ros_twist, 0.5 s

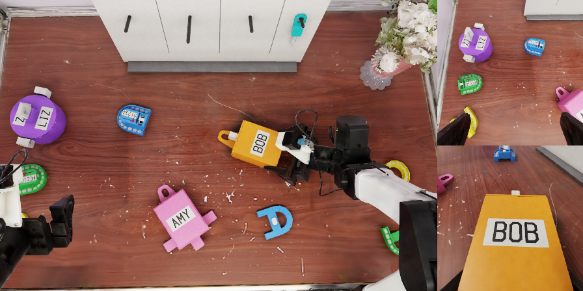R 349 -142 33, 29 83 -47, 94 -34 -1, 82. L 217 300 249, 65 -2 -76, -2 -100 1, 96. Camera 159 2 859, 24 -1 -97, -2 -100 1

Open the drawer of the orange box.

right_twist: {linear: {x: -0.001, y: 0.000, z: 0.001}, angular: {x: 0.00, y: 0.00, z: -0.01}}
right_gripper: {position: 0.042}
left_twist: {linear: {x: 0.000, y: 0.000, z: 0.000}, angular: {x: 0.00, y: 0.00, z: 0.00}}
left_gripper: {position: 0.096}
